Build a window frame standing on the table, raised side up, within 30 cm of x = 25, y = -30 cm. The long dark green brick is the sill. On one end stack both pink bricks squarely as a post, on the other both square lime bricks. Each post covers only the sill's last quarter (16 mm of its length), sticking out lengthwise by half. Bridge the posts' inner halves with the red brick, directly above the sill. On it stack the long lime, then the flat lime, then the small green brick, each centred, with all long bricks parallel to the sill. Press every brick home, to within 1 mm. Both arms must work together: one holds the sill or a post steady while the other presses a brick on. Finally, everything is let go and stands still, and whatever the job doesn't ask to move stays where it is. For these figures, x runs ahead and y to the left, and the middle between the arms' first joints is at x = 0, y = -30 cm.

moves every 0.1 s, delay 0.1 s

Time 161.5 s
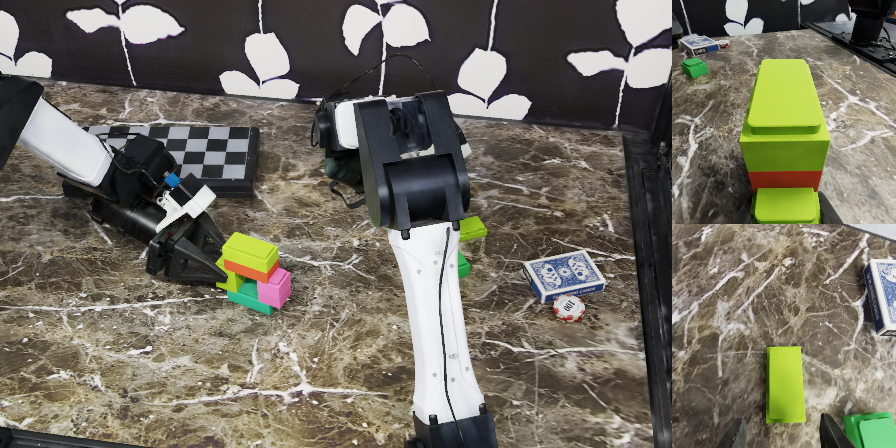C542 R537723501572565524532499405043 L466726474586526456455499411031

hold
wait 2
R504507502
R510513503
R515519504
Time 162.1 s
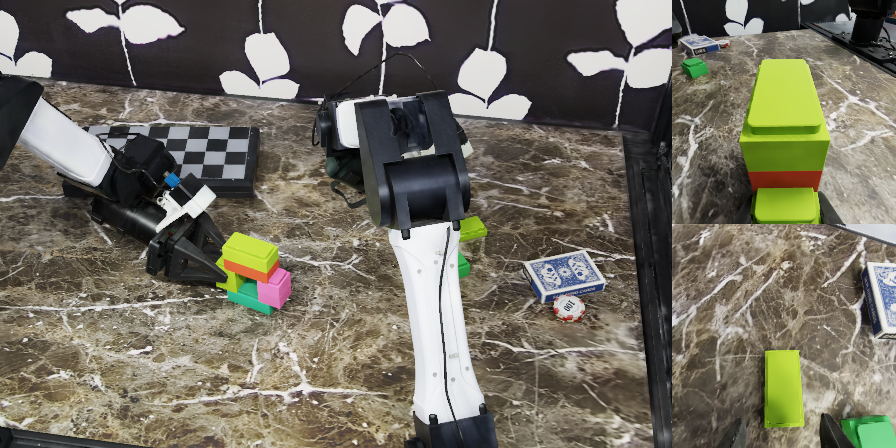C542 R539724501573564524532499405043 L466726474586526456455499411031

R517522503
R512519502
R507516503
R503514504
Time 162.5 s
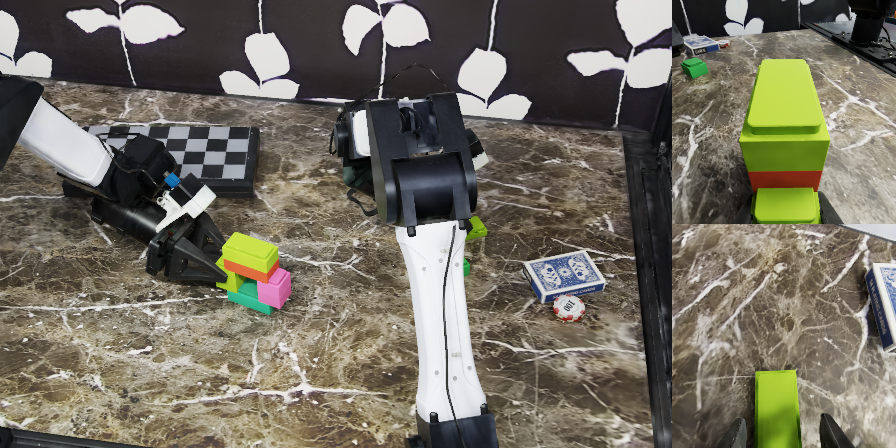C542 R544728502573564522530499405043 L466726474586526456455499411031

R501512503
R502513502
R503513501
R504513500
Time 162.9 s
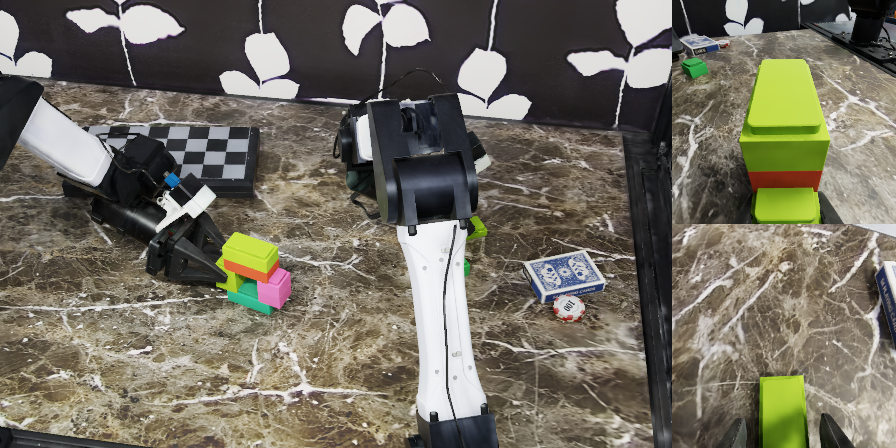C542 R545730503573564524531500405043 L466726474586526456455499411031

R503514500
R502515500
R500513500
R500511499
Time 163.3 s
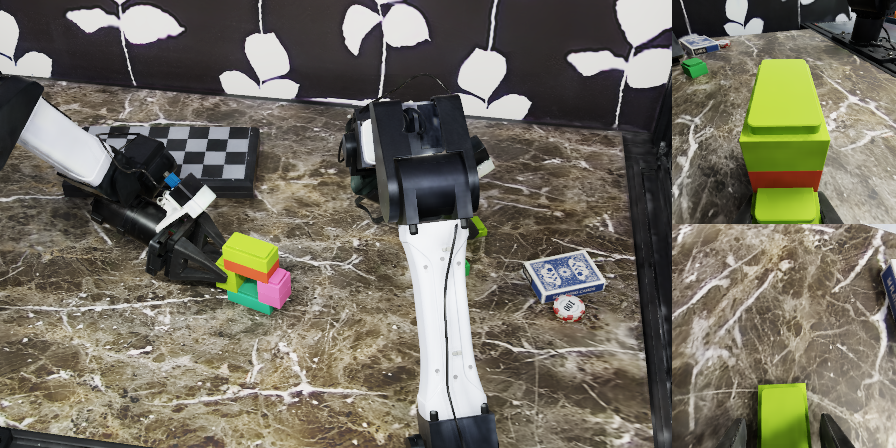C542 R546733503574564523531499405043 L466726474586526456455499411031

R499508499
R499507498
R499507498
R499507498
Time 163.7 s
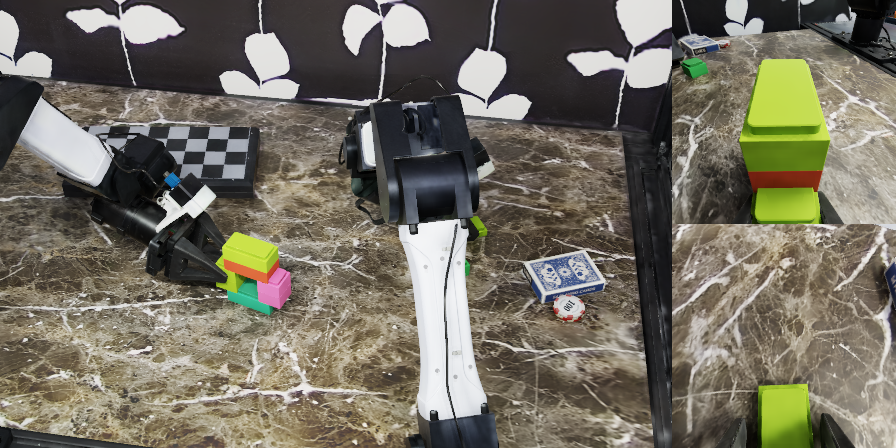C542 R546733503574564524531499405043 L466726474586526456455499411031

R499506499
R498504500
R498503500
R498503499
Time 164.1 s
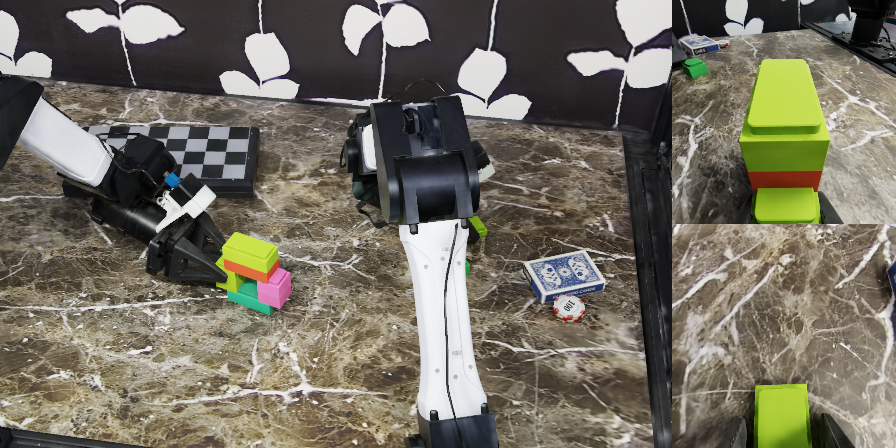C542 R547734503573564524532499405043 L466726474586526456455499411031

R498502499
R498502498
R498502498
R498502498
R498502498
R498502498
R499502498
R499502498
R499502498499500501460
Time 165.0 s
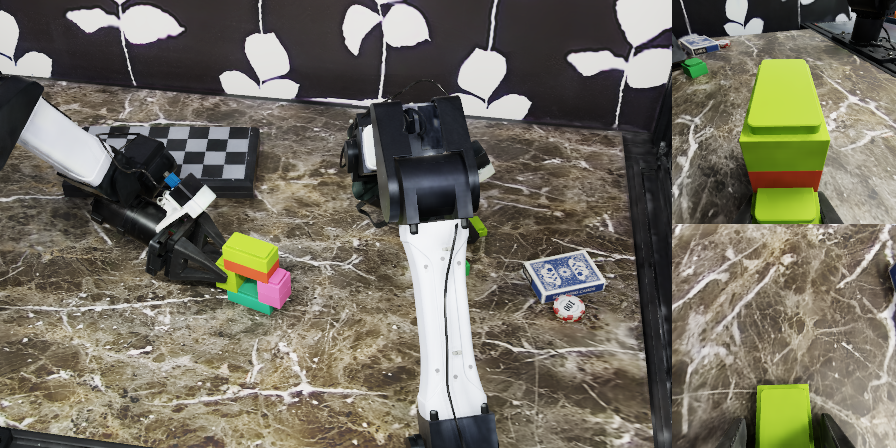C542 R546734503573564524532500405043 L466726474586526456455499411031

R499502498499500501460
R500502497498500500470
R500501497498500500470
R500501497498500500470
R500501497
R500501497
R500496497
R500490497
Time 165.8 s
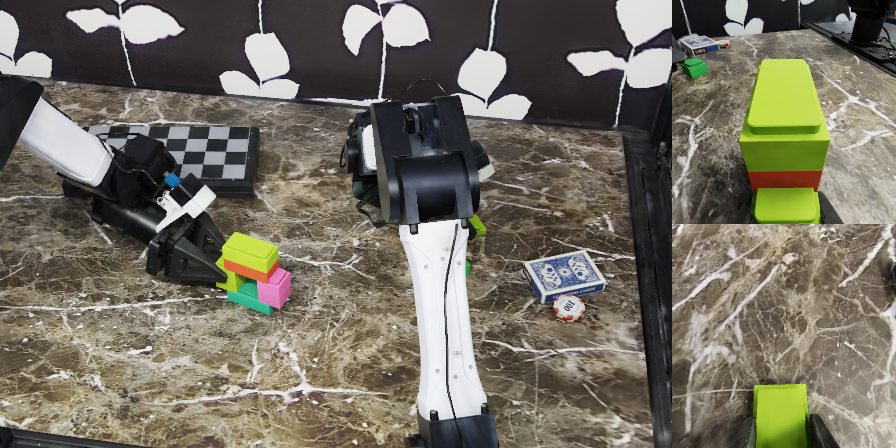C542 R546734503573564525532500405030 L466726474586526456455499411031

R500478498499496500490
R500466501500492500490
R500457505502485499490
R501448512506480498490
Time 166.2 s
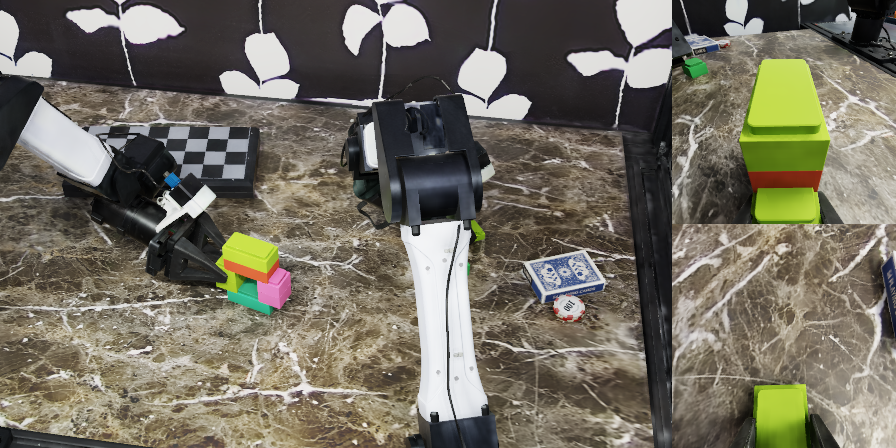C542 R545733499568569523539491408030 L466726474586526456455499411031

R500442518511476498490
R498441523514475498490
R489448522515474497490
R481454519515473497490
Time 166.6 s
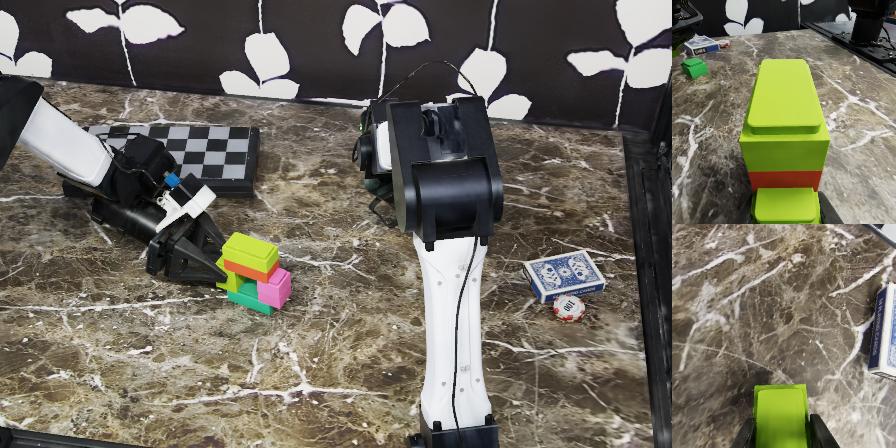C542 R544724496558572537561491421030 L466726474586526456455499411031

R475460515515473497490
R471460515516473498490
R467458517517473499490
R466456517517474499490
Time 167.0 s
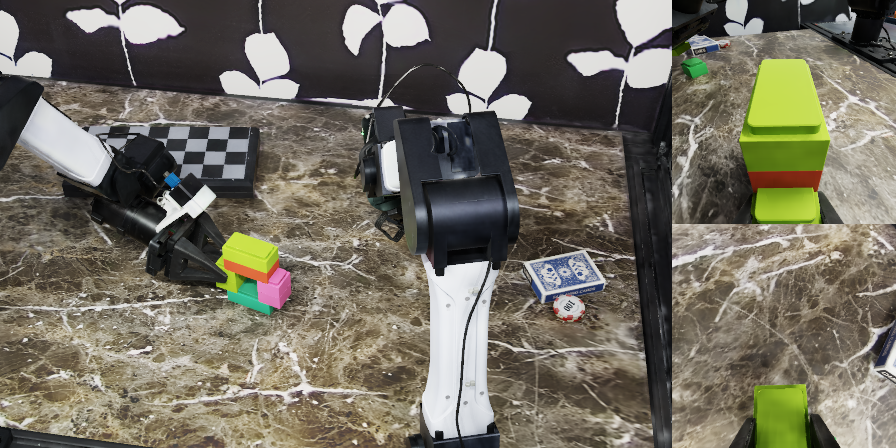C542 R536722491544574551581492442031 L466726474586526456455499411031

R467456515517474500490
R467457514517474500490
R467457512517474500490
R466457512517474500490
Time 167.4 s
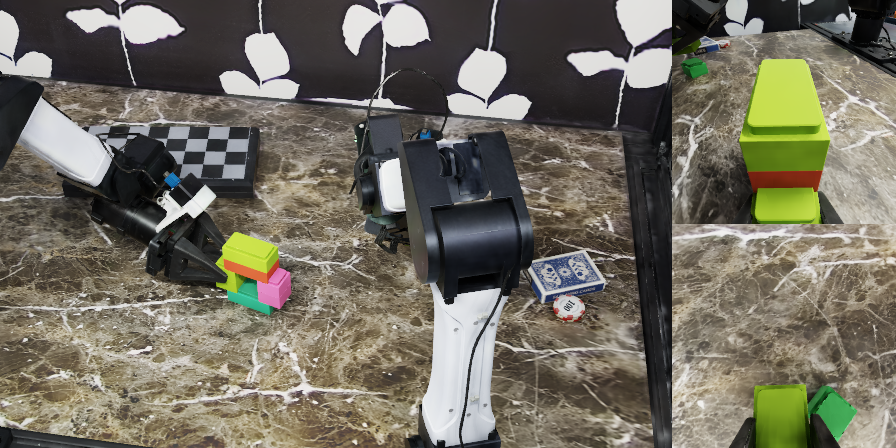C542 R527720487526575561594495467031 L466726474586526456455499411031

R465457512517474501490
R465457511517474501490
R464457510517474502490
R464458509516474502490
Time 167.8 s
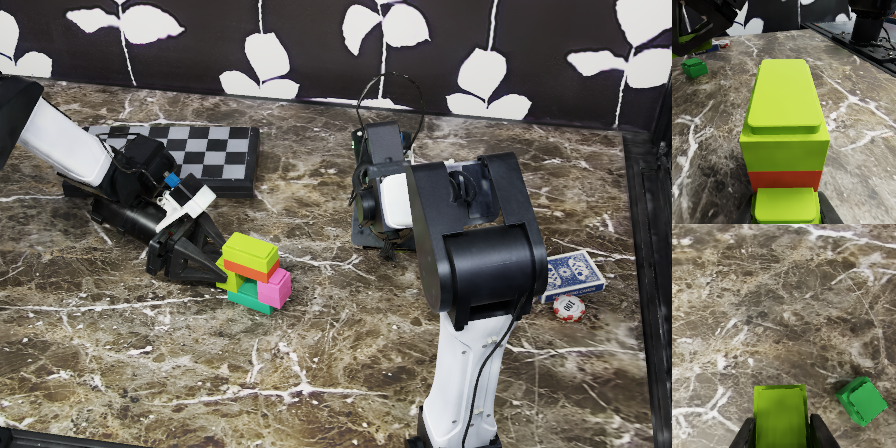C542 R517717483506575566600498494031 L466726474586526456455499411031

R464458509516474502490
R464459507516474502490
R464460505515473502490
R463461503515473502490
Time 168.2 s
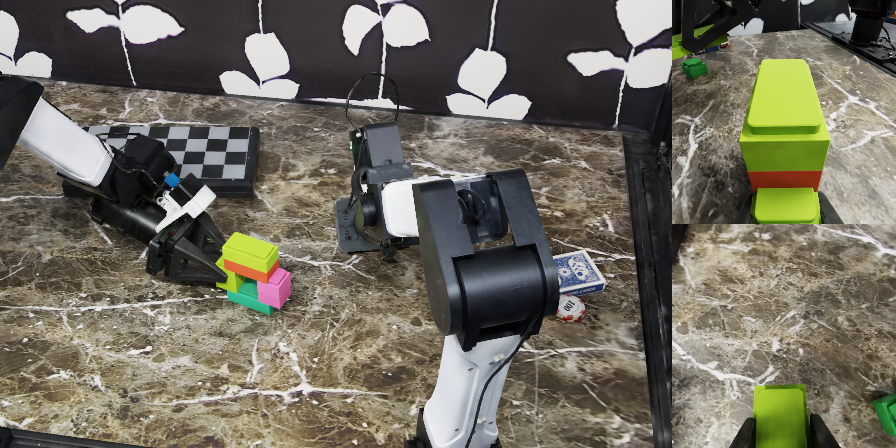C542 R508714480485573566598501521031 L466726474586526456455499411031

R463462502514473502490
R463463501514473502490
R464463501514473502490
R463460502514473503490
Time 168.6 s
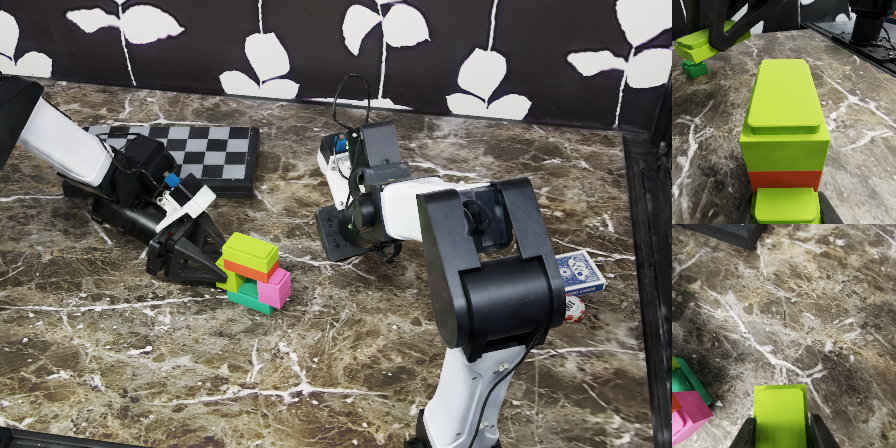C542 R498712475465573559588504547031 L466726474586526456455499411031

R462457503515473504490
R461454505516473504490
R461456504516473504490
R462460503515472504490
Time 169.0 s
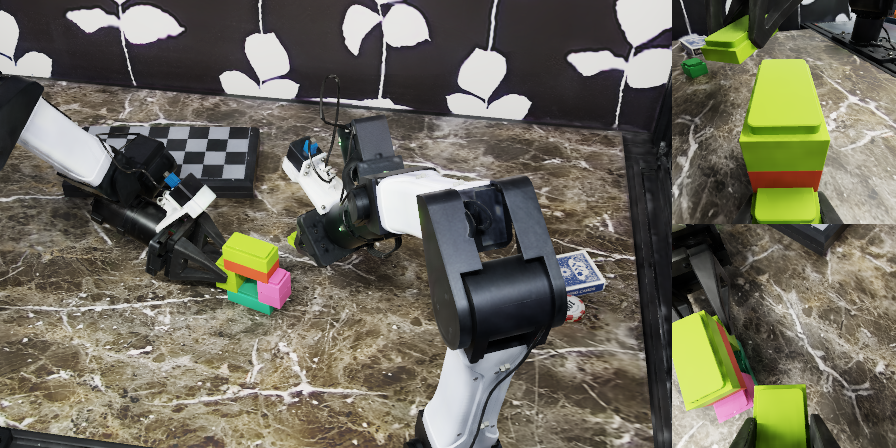C542 R488708470448571547572507569031 L466726474586526456455499411031

R462464503514473504490
R463469503513474504490
R472472506513482504490
R476477511513488503490
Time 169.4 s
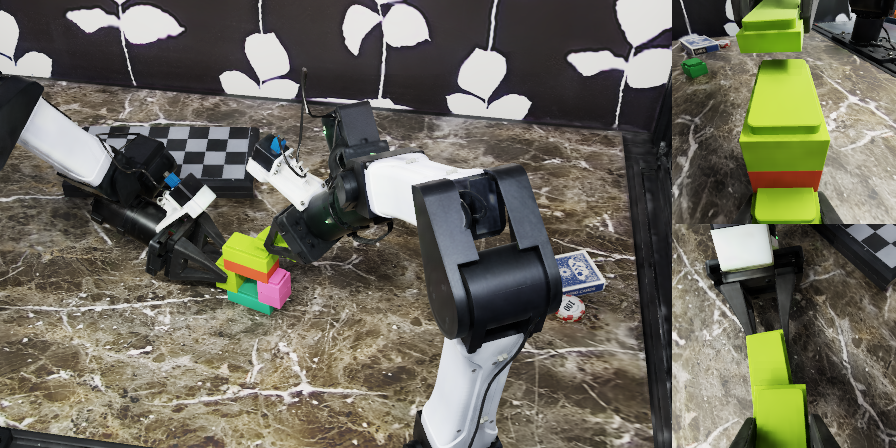C542 R479706466436569533552508585031 L466726474586526456455499411031

R478482516513492503490
R477484520513494503490
R481481522513496504490
R484478525514498504490
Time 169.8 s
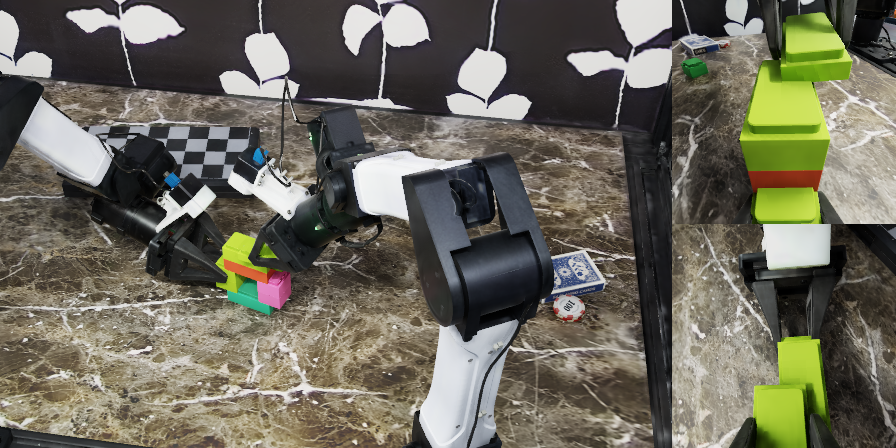C542 R475708465433569527545509589031 L466726474586526456455499411031

R485480526514500504490
R486483525514500503490
R485485525514500503490
R485487525513501503490
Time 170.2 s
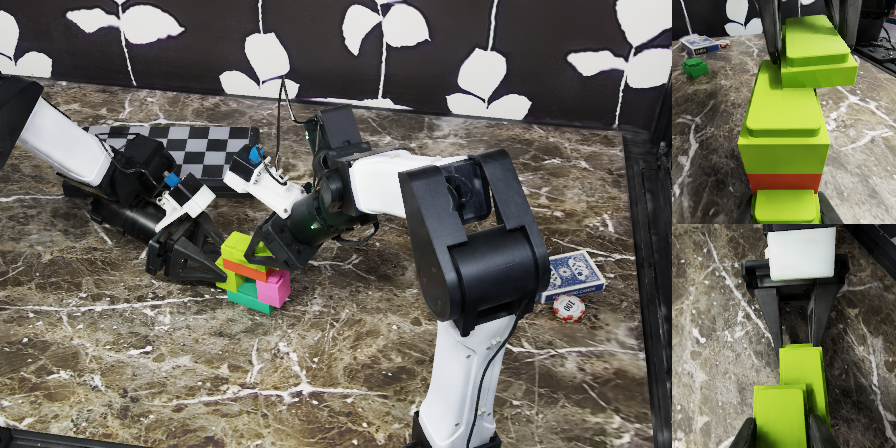C542 R474708466432568527544508589031 L466726474586526456455499411031

R487489524512501503490
R489491522512501502490
R493490520510502501490
R495490517509503501490
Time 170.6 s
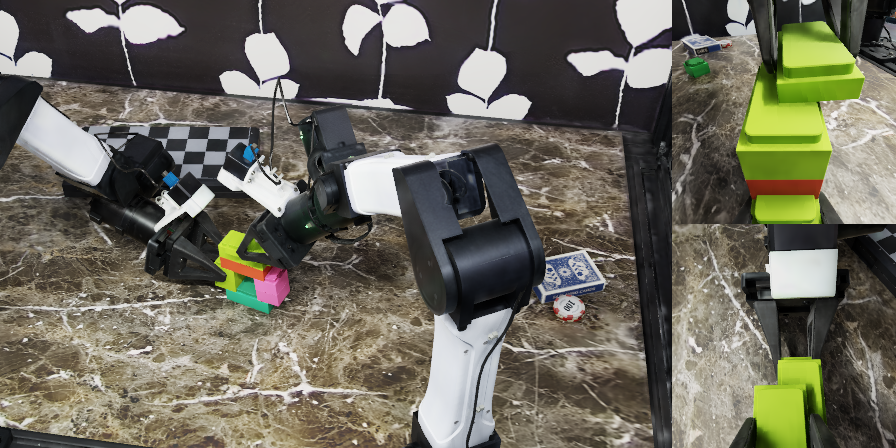C542 R472708467430566528542506590031 L466726474586526457455499411031

R496490517509503500490
R496490517509503500490
R496490517509503500490
R496490517509503500490
R497490516508503501490
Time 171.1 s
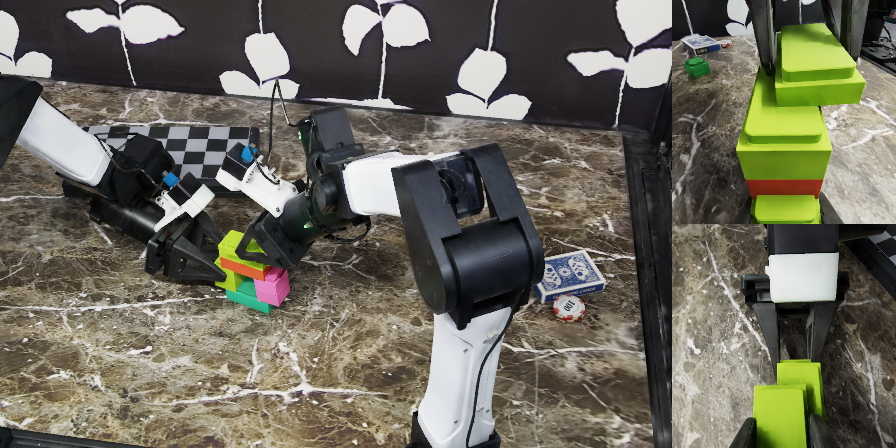C542 R471708468431566529542505590031 L466726474586526457455499411031

R497490514507503501490
R499490513506502501490
R498490509505501501490
R498491505503500502490
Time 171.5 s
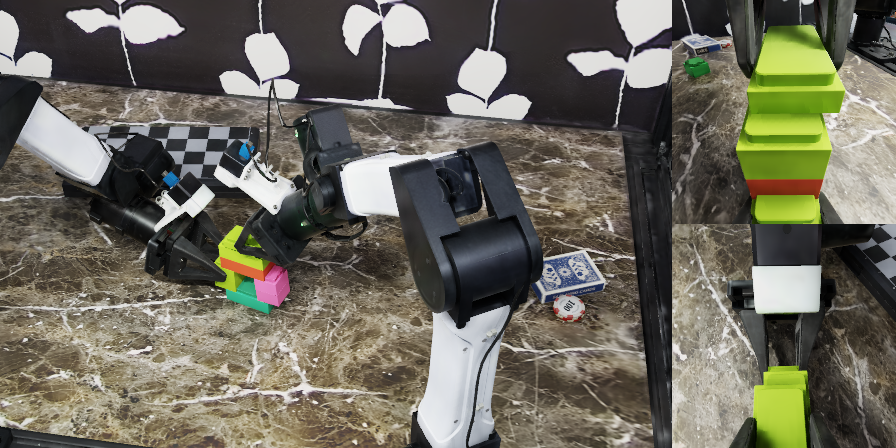C542 R471708471432565533545501589031 L466726474586526457455499411031

R498492503
R498494502
R499495501
R499497500
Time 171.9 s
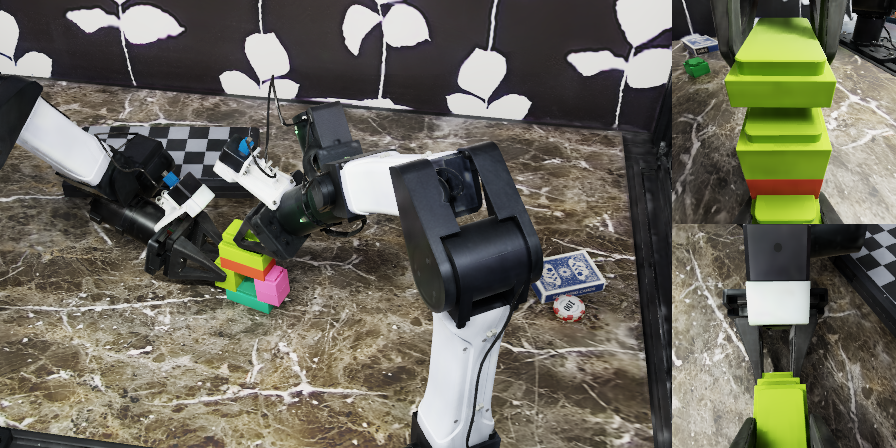C542 R471706472432564535545499589031 L466726474586526457455499411031

R499498499
R499499498
R500499498
hold
hold
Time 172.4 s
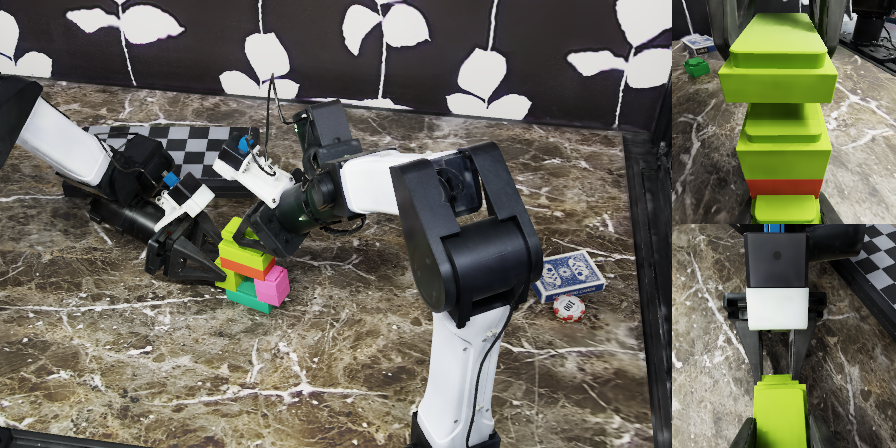C542 R470706472431564535545499590031 L466726474586526457455499411031

R499500498
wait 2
R499502500
R497504501499500499490
R497505502
R497507502498500499490
